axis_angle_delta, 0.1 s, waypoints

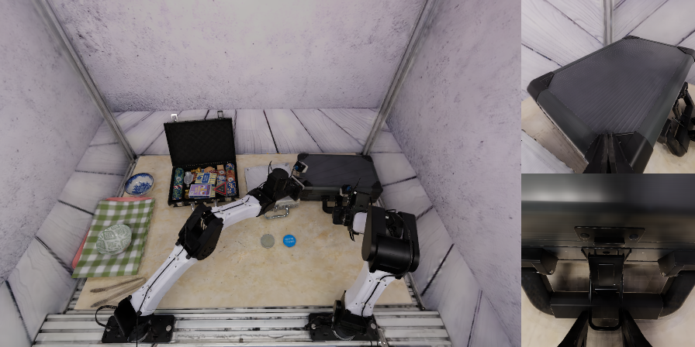R 400 -385 24, 65 -1 -76, -3 -100 -1, 28. L 494 -237 113, 59 -76 -28, -79 -61 -1, 0. Camera -133 -58 884, 65 0 -76, -1 -100 0

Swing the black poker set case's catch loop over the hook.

right position: -1.8 0.1 3.4; rotation: -0.43 0.46 -0.78 0.5; gripper: 2.7
left position: -0.7 0.7 -2.9; rotation: 0.75 0.66 -0.01 5.3
